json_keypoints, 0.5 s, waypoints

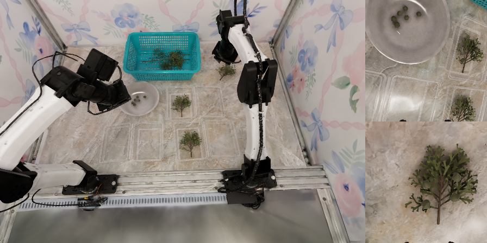R 508 -254 114, 23 -9 -97, -53 -85 -4, 30. L 238 146 233, 40 -26 -88, 24 -90 37, 32. Camera -169 -39 838, 46 -2 -89, -4 -100 0
{"right": {"points": [480.7, -242.9, 230.0, 521.5, -232.9, 114.9, 494.9, -275.3, 112.7]}, "left": {"points": [190.5, 177.4, 338.9, 244.2, 122.6, 243.0, 232.0, 169.3, 223.6]}}

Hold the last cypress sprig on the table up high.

{"right": {"points": [479.8, -252.0, 205.5, 508.3, -240.6, 86.9, 479.5, -280.1, 86.3]}, "left": {"points": [190.3, 177.4, 338.8, 244.0, 123.0, 242.9, 231.9, 169.0, 223.7]}}
